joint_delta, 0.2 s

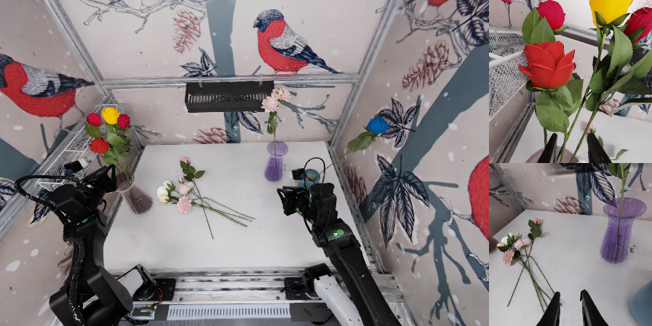R joints 13 40 43 -26 -15 5, 260 -196 263, 79 47 -39, 43 -88 -20, 23. L joints 38 60 39 20 37 -14, 337 432 308, 100 1 -3, 2 -97 25, 30. Camera -120 -74 871, 64 1 -77, -1 -100 -2

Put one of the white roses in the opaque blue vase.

R420504577394538462501 L585402477385601509501
